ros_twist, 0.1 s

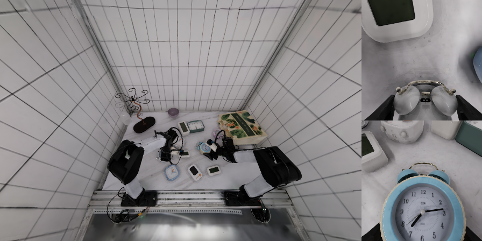R 307 -145 24, 41 67 -62, 85 -52 0, 80. L 258 155 34, 0 0 -100, -100 8 0, 76. Camera -54 60 800, 65 0 -76, 0 -100 0

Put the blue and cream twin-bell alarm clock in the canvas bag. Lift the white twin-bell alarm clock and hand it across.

right_twist: {linear: {x: -0.026, y: -0.025, z: 0.178}, angular: {x: -0.05, y: 0.15, z: -0.14}}
right_gripper: {position: 0.039}
left_twist: {linear: {x: 0.000, y: 0.000, z: 0.000}, angular: {x: 0.00, y: 0.00, z: 0.00}}
left_gripper: {position: 0.034}
